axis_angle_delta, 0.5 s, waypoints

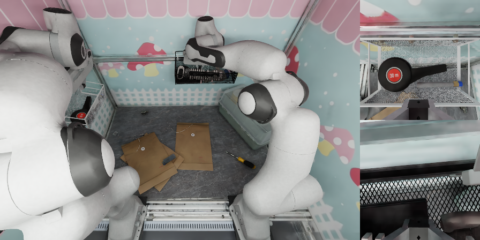R 701 -86 376, 17 -2 -99, -10 -99 0, 0. L 405 467 477, -1 24 -97, 100 -2 -1, 0. Camera -127 37 887, 63 0 -78, 0 -100 -1

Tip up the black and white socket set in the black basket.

right position: -1.3 -0.1 0.6; rotation: -0.33 0.92 0.20 1.1
left position: 0.0 0.0 0.0; rotation: -0.96 0.17 0.21 0.2
